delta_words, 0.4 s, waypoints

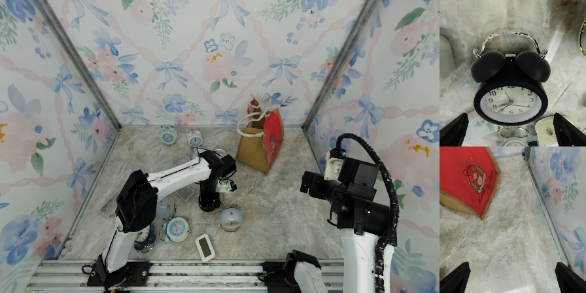R 325 523 276, 17 72 67, 97 -1 -25, 91. L -55 729 312, -15 99 -3, 16 0 -99, 92. Camera 796, 0 78 63, 100 0 0

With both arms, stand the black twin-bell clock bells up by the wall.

R left 1 tipaway 0 open 1 L right 4 down 25 tipaway 0 open 1
